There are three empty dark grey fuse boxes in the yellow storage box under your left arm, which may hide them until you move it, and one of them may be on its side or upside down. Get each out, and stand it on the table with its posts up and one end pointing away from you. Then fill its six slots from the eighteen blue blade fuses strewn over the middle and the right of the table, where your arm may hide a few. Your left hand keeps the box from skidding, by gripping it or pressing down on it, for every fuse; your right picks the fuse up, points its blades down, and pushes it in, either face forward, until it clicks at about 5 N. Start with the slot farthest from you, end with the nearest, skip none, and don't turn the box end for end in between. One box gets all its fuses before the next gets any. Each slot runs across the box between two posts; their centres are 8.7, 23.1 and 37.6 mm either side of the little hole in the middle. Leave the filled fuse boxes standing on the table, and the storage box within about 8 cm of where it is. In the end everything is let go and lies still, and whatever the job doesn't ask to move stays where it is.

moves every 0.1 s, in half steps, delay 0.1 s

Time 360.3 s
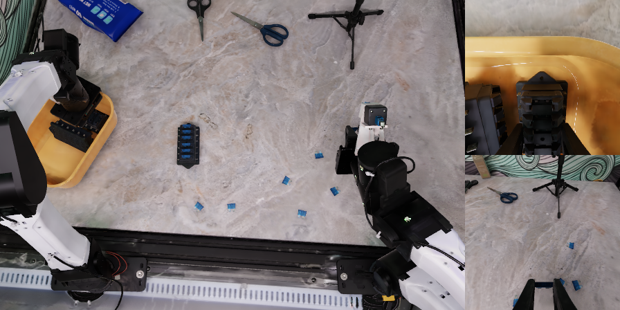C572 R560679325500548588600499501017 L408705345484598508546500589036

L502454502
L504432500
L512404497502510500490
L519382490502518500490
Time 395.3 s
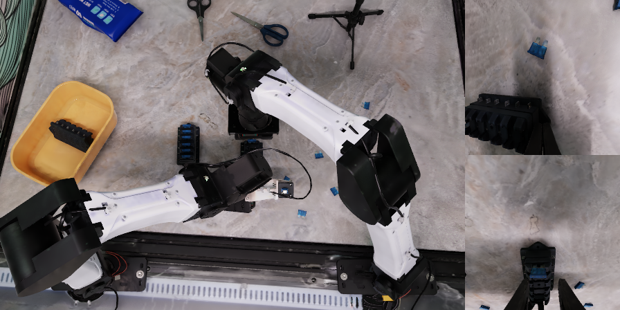C572 R510697327506600500600494498027 L508707305535589530496534406000

R493508495 L498516500
R495506494 L498516500
R498504496 L491522495497500506500
L483524490493500509500
L483524490493500509500
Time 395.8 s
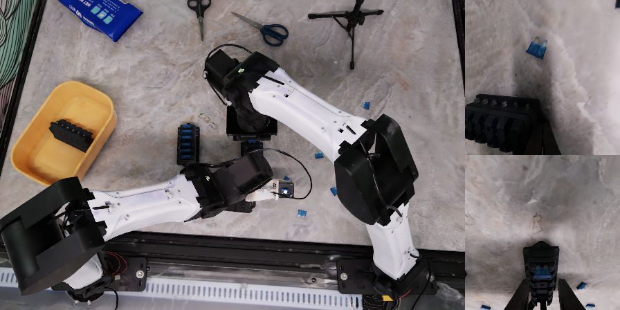C572 R509697327505600499600495498027 L508708305535589530496534406000

L476528484491500513500
L470534483489502515500
L466536479490500517500
L464540477488500519500
L459544476488502521500
L455546474486502521500
L453548470484502524500
L455548472486502523500
L453548472486502523500
L455548472486502523500
L453548472486502523500
L455548472486502523500
L453548472486502523500
L455548472486502523500
L453548472486502523500
R500502498500500500482 L453548472486502523500
R500504498498500500482 L453548472484502524500
R498504498498500500488 L455548472486502523500
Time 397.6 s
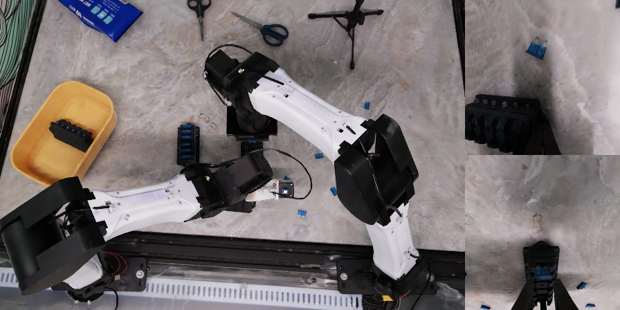C572 R509697327506600499600494498014 L508708305535589530496534406000

R498506496 L455548472486502523500
R498508498 L455548472486502523500
R498508498 L453548472486502523500
R496506500498500500500 L455548472486502523500
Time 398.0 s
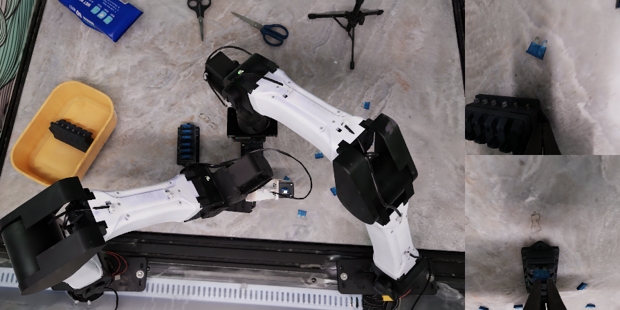C572 R510699326506600498600494498004 L508708305535589530496534406000

R496506500 L455548472486502523500
R498512498498500498500 L455548472486502523500
R498518498496500498500 L453548472486502523500
R501544494491500495500 L453548472486502523500
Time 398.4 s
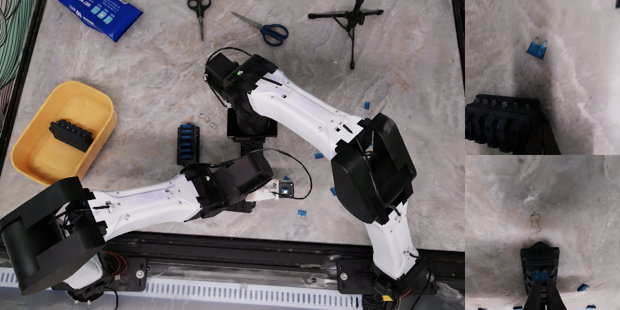C572 R510700326506600497600494498004 L508708305535589530496534406000

R505562489489500491500 L455548472486502523500
R507570487487500491500 L455548472486502523500
R510582483485500489500 L453548472486502523500
R514592481483500488500 L453548472486502523500
R516602478483500486500 L455548472486502523500
R518606478480500484500 L453548472486502523500
R516610478480500484500 L453548472486502523500
R516610476480500484500 L453548472486502523500
R518606476481500486500 L455548472486502523500
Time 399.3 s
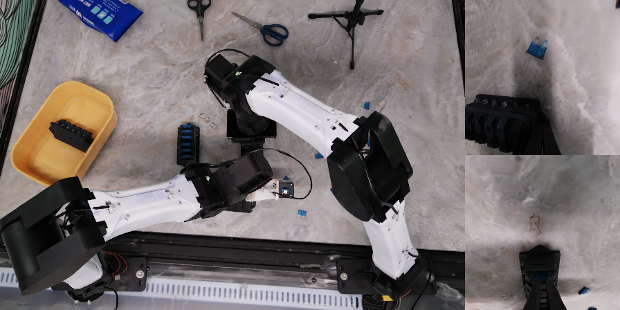C572 R510701326507600496600492498004 L508708305535589530496534406000

R520612474480500484500 L453548472486502523500
R521618472480500484500 L453548472484502524500
R521620472478500482500 L455548472486502523500
R521618472478500484500 L455548472486502523500
R521616472480500484500 L455548472486502523500
R522614474480500484500 L453548472486502523500
R522614474480500484500 L453548472484502524500
R522614474480500484500 L453548472484502524500
R521614472480500484500 L453548472486502523500
R521612472480500484500 L455548472486502523500
R522612474480500484500 L453548472486502523500
R518600476483500486500 L453548472486502523500
R516588480487500487500 L453548472486502523500
R511560489491500493500 L453548472484502524500
R508538497495500494500 L453548472484502524500
R504522502500500498500 L455548472486502523500
R512490497500500498500 L468526479491500515500
R519456492502500500500 L481502490496500504500
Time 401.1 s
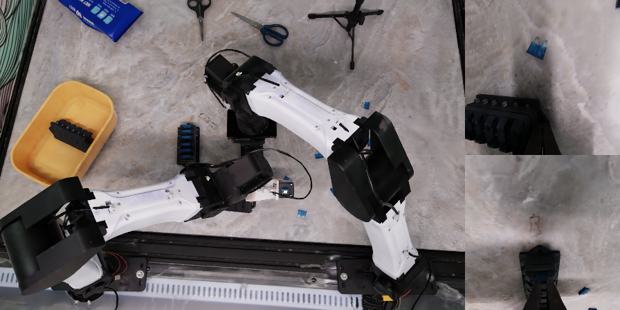C572 R510701326507600497600493498004 L508708305535589530496534406000

R542446480500500500500 L491486495500500498500
R565438465498500498500 L500470502503500494500
R569436463498498498500 L504462504505500489500
R576450476500496502516 L504460500507500487500
R581472486502494504516 L500462496507500487500
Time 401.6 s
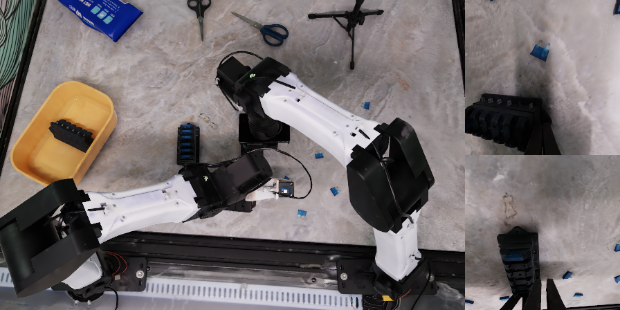C572 R517696321509599494600491497007 L508705305537588531497535406000

R585486488502492504509 L495468490505500489500
R580494500507488507514 L493464487505500487500
R573500509511482513514 L492454483507500485500
R572506515513478513507 L492448481508500483500
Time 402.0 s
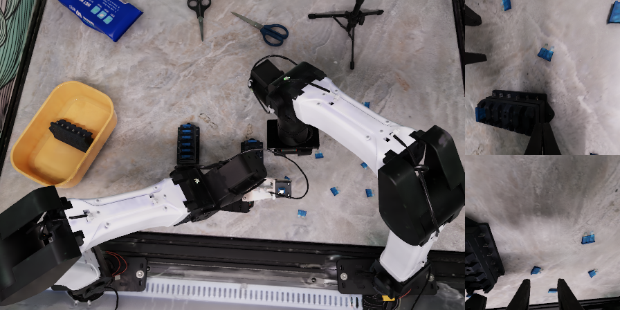C572 R532698317510599491599489498029 L507701304540585533499537407000

R566518520516476515500 L491446489500500484500
R558528522516474517500 L489452495493500489500
R545524524516474515500 L486466499487500493500
R527518526517476514500 L479470510473498495500
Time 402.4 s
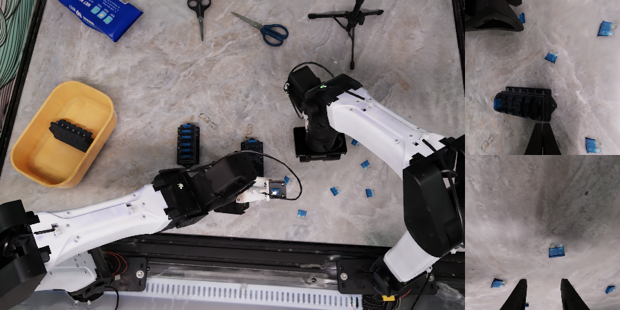C572 R545704316507599491600493505033 L506695304546582535502538408000

R511512529517478514500 L478466522463500492500
R501498526517482512500 L479468532453500489500
R496488524515488511500 L481478530447504489500
R494482521513492509500 L482498520441510492500
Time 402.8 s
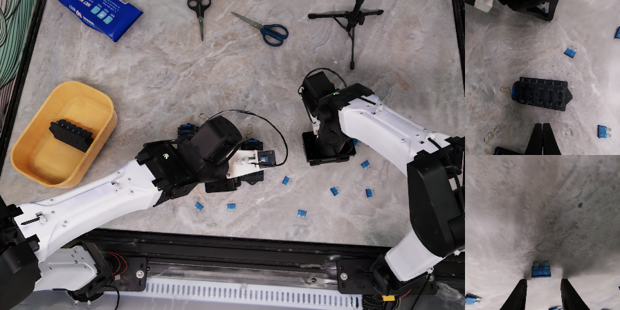C572 R549709317505600495599496512033 L501689313548584526510524403000

R494480517511494507500 L481504514437512494500
R497480512509496505500 L485500512437512492500
R497480510509496505500 L489496513439512488500
R499482510507496505500 L503502514439510488500
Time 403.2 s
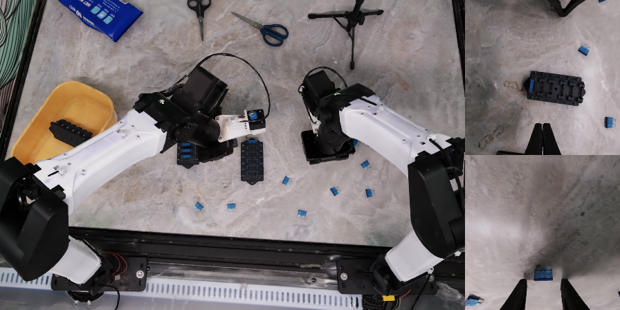C572 R548708318503600497599497514033 L498690323550587504513498401000

R499488506 L516508515436510486500
R500496504 L532514517436508486500
L538516518436506486500
L526506497451506489500
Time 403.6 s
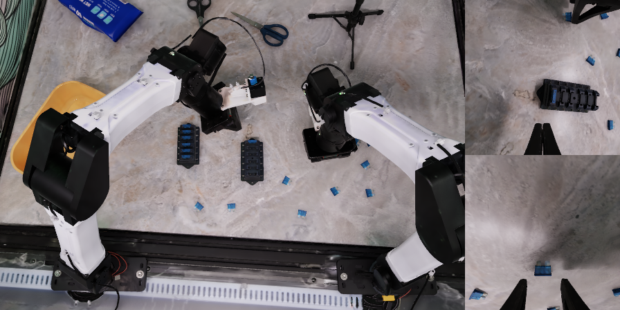C572 R548707319501600500599499515033 L501694334554583483512472405000

L523506488455506490500
L520504480457504492500
L519500486465504491500
L512512475471502493500
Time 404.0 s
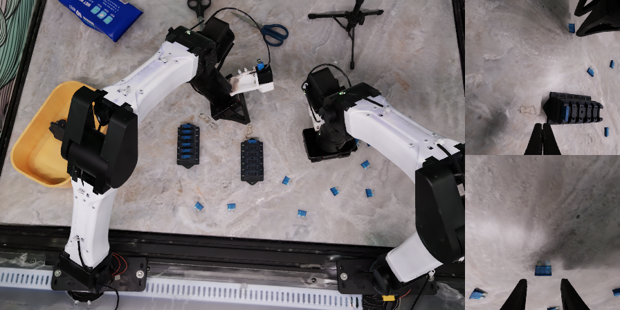C572 R548707319501600500599499516033 L506698339556577470511457410000

L506512463477502494500
L509510467483502494500
L509516467483502496500
L509516471485502495500
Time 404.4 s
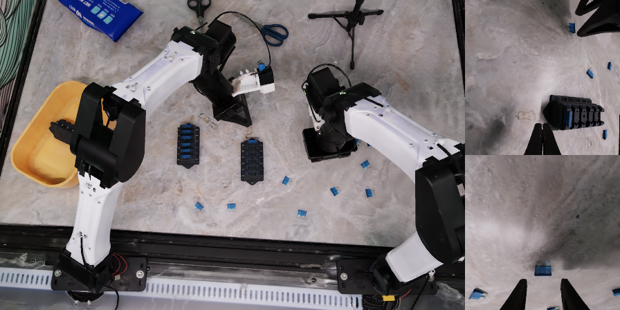C572 R548707319501600500599499516033 L506701338556575465511452413000

L509516471487502495500
L509514471487502495500
L511514469487502495500
L513512471487502495500
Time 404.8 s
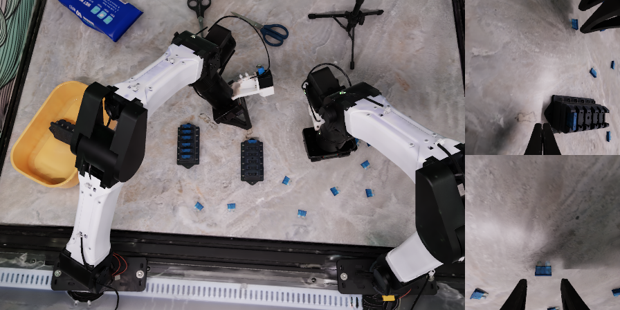C572 R548706319501600500599499516033 L506703337556575465511451413000

L511510471487502495500
L511508471487502495500
L509504473487502495500
L507502473487502495500
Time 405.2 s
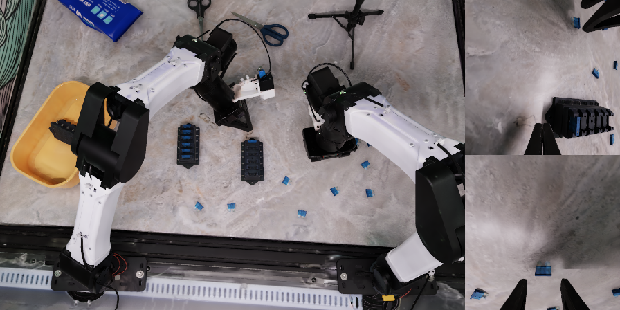C572 R548706319501600500599499516033 L507705336556575465511451413000

L507500473487502495500
L507500473487502495500
L507498473487502495500
L506498477490502497500
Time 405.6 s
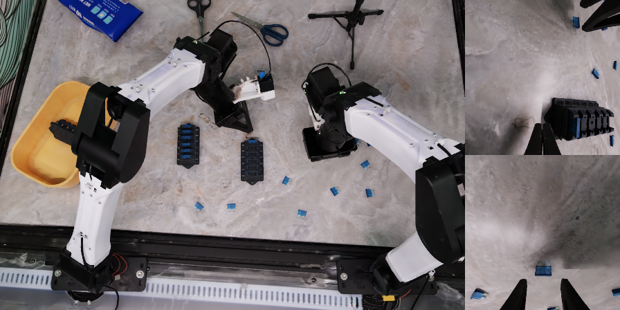C572 R548706320501600500599499516033 L507705335557574464510450414000

L504498483492500499500
L499500488494500501500
L497500492
L496500496
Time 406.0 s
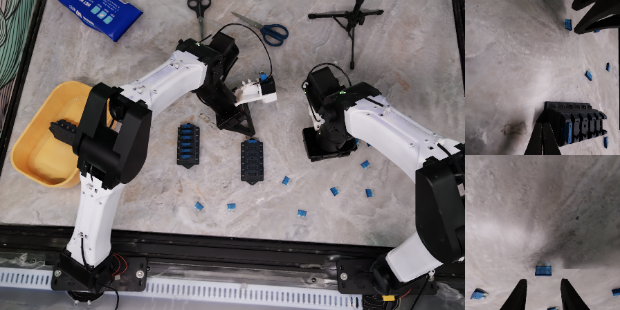C572 R548706320501600500599499516033 L508705333558572462509448415000

hold
hold
hold
hold
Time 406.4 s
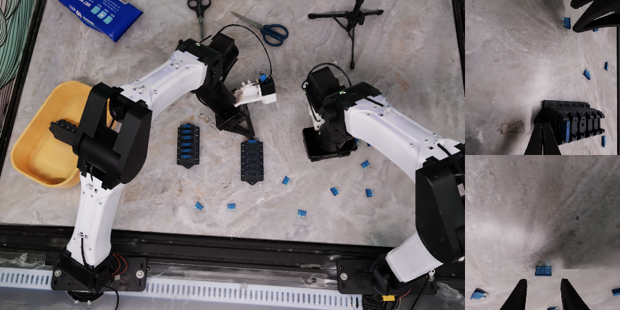C572 R548707319501600500599499516033 L508705333558572461509447416000

R500504498
R500506498
R500512498
R500516498
R500520498500502500500
R500522498
R502522496
R502518496
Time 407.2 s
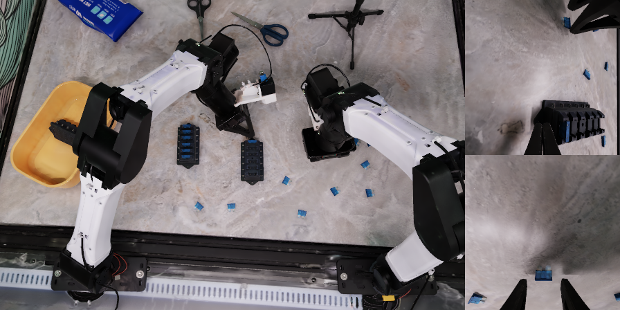C572 R548708320501600500599499516033 L508705333558572461509447416000

R502514496
R502512496
R501512494
R501512494
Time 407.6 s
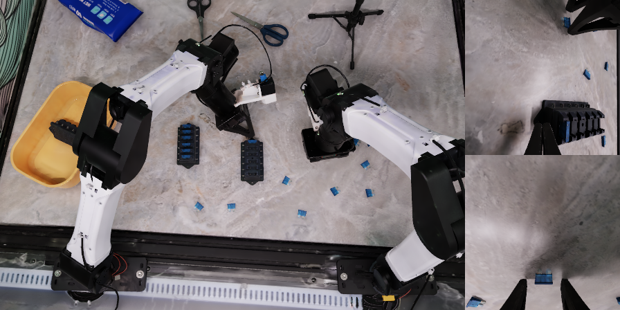C572 R548709320501600500599499515033 L508705333558572461509447416000

R501508494
R502504496
R500502498
hold
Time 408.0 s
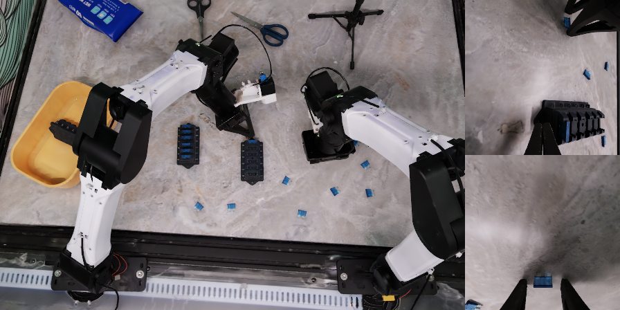C572 R548710319501600499599499515033 L508705333558572461509447416000

hold
hold
hold
hold
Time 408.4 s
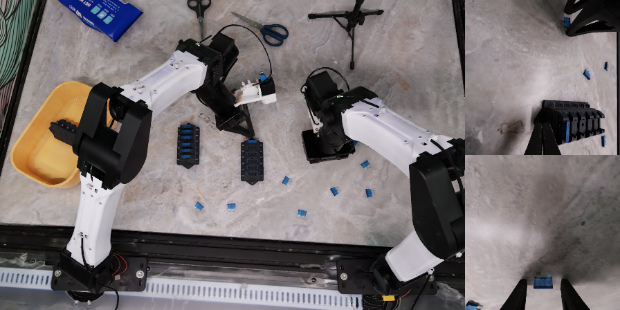C572 R548710319501600500599499515033 L508705333558572461509447416000

hold
R500500500500500498477
R500500500500500498477
R500500500500500500488
R500500500500500500493
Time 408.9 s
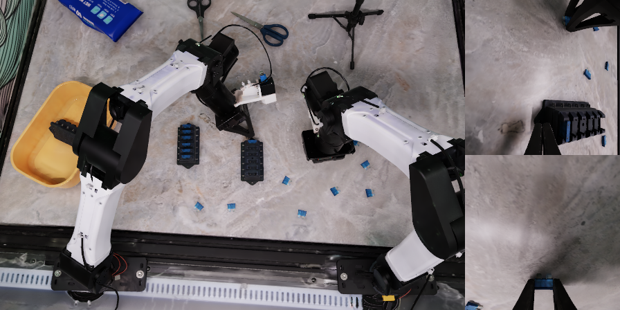C572 R548710319501600500599499514017 L508705333558572461509447416000

R500500500500500500493
R500500500500498500493
R500494500500494500490
R500490500500490500490
R502476500500476500504
R504464500500462500500
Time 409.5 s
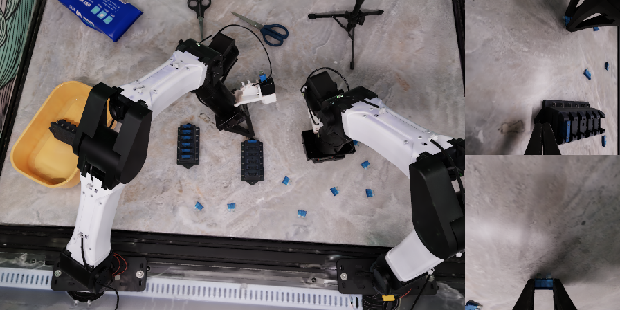C572 R548710319501600499599499516017 L508705333558572461509447416000

R504452502502450500500
R505444506504442502490
R509444505504440504490
R513446505504438504504
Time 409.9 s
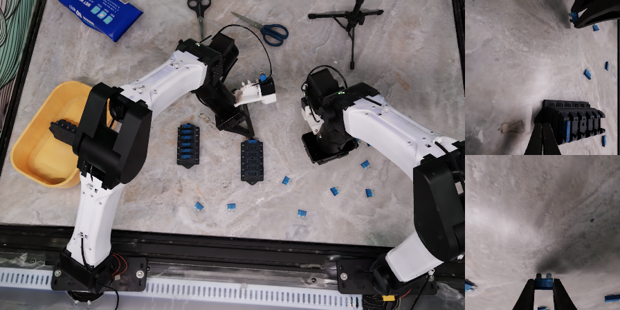C572 R549707318502600498593499536017 L508705333558572461509447416000

R516456502504438502500
R516460502504436502500
R516468502504434502490
R517470506504434502490
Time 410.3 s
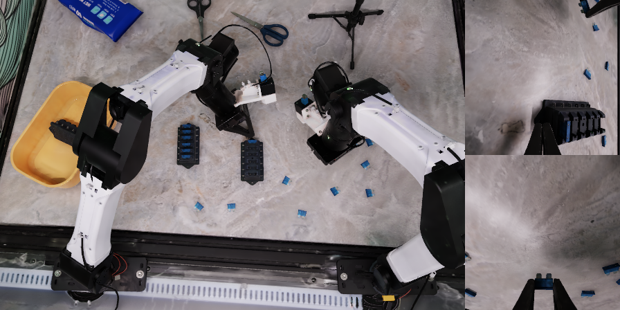C572 R551703318501600497580501560017 L508705333558572461509447416000

R517478506506436501504
R517484506506436501500
R515492507506436503500
R516500502506436503490
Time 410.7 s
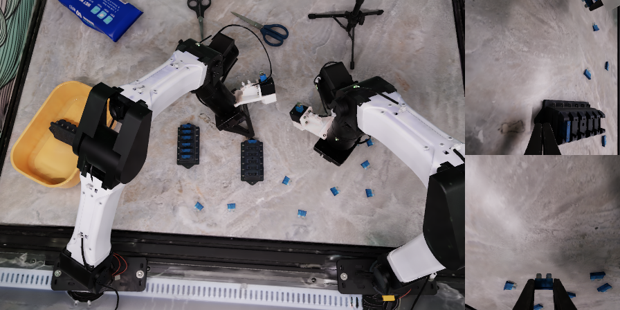C572 R553702318501600497560501580017 L508705333558572461509447416000

R514512503506434501490
R511518505506434503504
R507520509508438503500
R505524512506444503500
